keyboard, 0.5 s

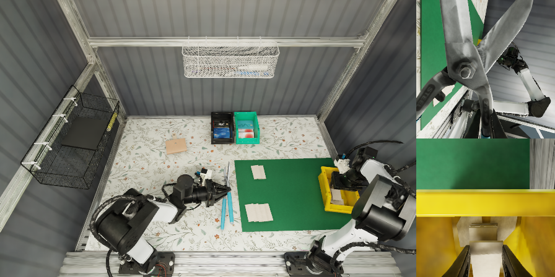R 540 853 391, 2 99 16, 99 0 -14, 35. L 59 772 340, 97 16 20, 12 -97 20, 13. Camera 900, -2 79 61, 100 2 0

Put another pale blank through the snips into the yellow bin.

R> r1 x11 L> x13
